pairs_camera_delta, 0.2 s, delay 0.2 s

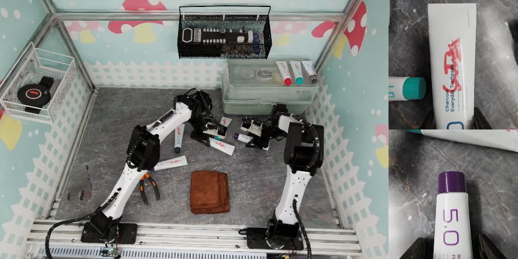R 258 49 1119, -57 30 76, 30 -79 54, 57. L 65 51 1064, 42 64 64, -39 77 -51, 32. Camera 970, 0 -56 -83

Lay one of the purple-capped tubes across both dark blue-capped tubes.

R: grip=-4 | L: position x=-2 y=+3 z=+2 rotation rx=-0.8 ry=-0.9 rz=+0.0 grip=-11
